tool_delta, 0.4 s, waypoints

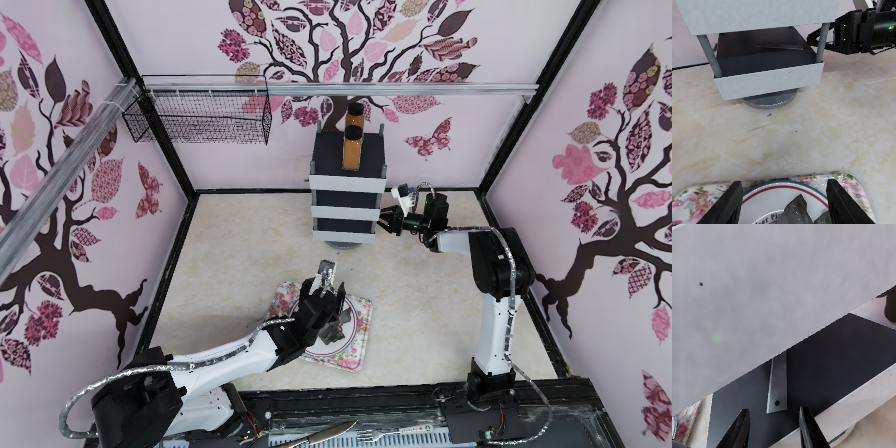R 145 733 626, -93 15 33, 36 38 85, 34. L -2 718 378, 28 42 86, 95 1 -31, 60. Camera 870, 2 78 63, 100 -2 0

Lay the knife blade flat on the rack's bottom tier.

R522489442502502496501 L499500500500500500501
